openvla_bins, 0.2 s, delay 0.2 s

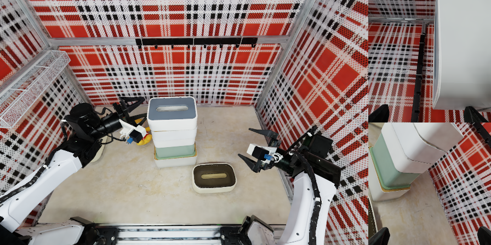R 220 74 560, -69 -34 64, 35 -93 -12, 95. L -147 -51 581, 82 -46 35, 1 63 78, 76. Camera 795, -1 -64 -77

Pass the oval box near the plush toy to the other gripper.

128 128 128 128 128 128 255 109 130 129 119 126 118 207
